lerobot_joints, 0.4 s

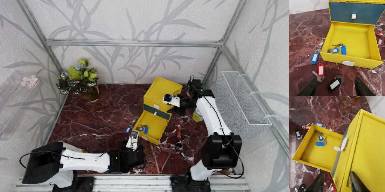R joints 0 92 84 -64 -40 -80, 348 -204 228, 25 63 -73, 97 -15 20, 46. L joints -78 91 46 -8 -51 -44, 194 -12 121, 83 -23 -51, -27 -96 -1, 64. Camera -108 -49 898, 63 -1 -78, 0 -100 1
{"right_j1.pos": -0.1, "right_j2.pos": 92.0, "right_j3.pos": 84.1, "right_j4.pos": -64.3, "right_j5.pos": -39.6, "right_j6.pos": -79.9, "right_grip.pos": 50, "left_j1.pos": -78.4, "left_j2.pos": 90.6, "left_j3.pos": 45.9, "left_j4.pos": -7.9, "left_j5.pos": -51.0, "left_j6.pos": -44.4, "left_grip.pos": 70}

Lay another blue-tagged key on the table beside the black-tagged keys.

{"right_j1.pos": -0.3, "right_j2.pos": 95.2, "right_j3.pos": 87.8, "right_j4.pos": -65.6, "right_j5.pos": -38.8, "right_j6.pos": -80.6, "right_grip.pos": 50, "left_j1.pos": -78.4, "left_j2.pos": 90.6, "left_j3.pos": 45.9, "left_j4.pos": -7.9, "left_j5.pos": -51.0, "left_j6.pos": -44.4, "left_grip.pos": 71}
